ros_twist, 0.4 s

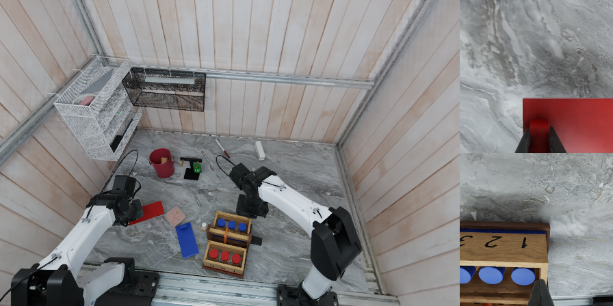R 233 -97 122, 0 1 -100, -12 -99 -1, 0. L 207 350 92, 27 22 -94, 49 -87 -7, 16. Camera -106 -41 880, 64 4 -77, 9 -100 2

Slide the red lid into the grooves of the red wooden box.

right_twist: {linear: {x: 0.001, y: -0.001, z: -0.003}, angular: {x: -0.01, y: 0.00, z: 0.00}}
right_gripper: {position: 0.000}
left_twist: {linear: {x: -0.042, y: -0.197, z: 0.059}, angular: {x: 0.12, y: -0.24, z: -0.69}}
left_gripper: {position: 0.000}
